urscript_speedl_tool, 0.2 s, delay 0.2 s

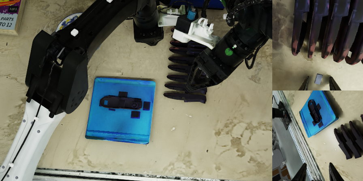R 94 721 251, -57 75 -34, 50 64 58, 39. L 6 844 419, 14 99 0, 6 -1 -100, 33. Camera 860, -4 95 31, 100 4 0

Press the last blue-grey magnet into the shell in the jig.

speedl(in_tool([0.000, 0.000, 0.000, 0.00, 0.00, 0.00]), a=5) # right
rq_move(150) # right
speedl(in_tool([-0.003, 0.000, 0.012, 0.00, 0.00, 0.00]), a=5) # left
rq_move(163) # left
